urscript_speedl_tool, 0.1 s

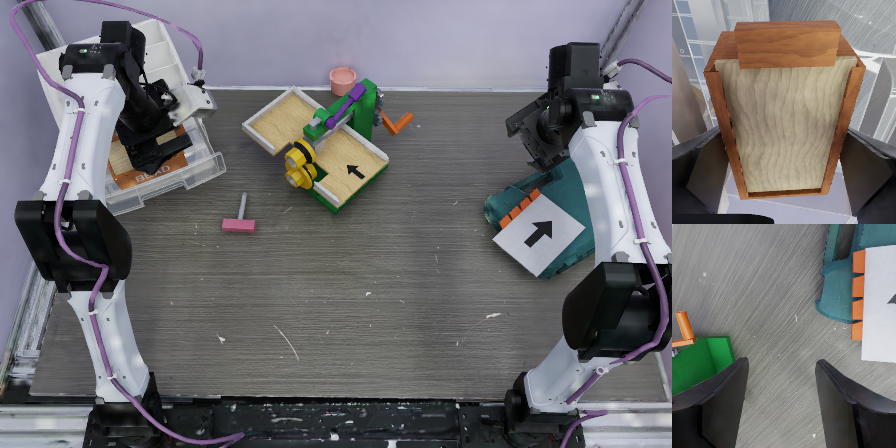R 320 743 569, 19 82 53, 56 35 -75, 50. L -326 785 590, 9 97 24, 43 18 -89, 77. Camera 980, 0 87 49, 100 0 0

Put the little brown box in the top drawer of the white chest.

speedl(in_tool([0.000, 0.000, 0.000, 0.00, 0.00, 0.00]), a=5) # right
rq_move(112) # right
speedl(in_tool([0.000, -0.003, -0.005, 0.00, 0.00, 0.00]), a=5) # left
rq_move(0) # left
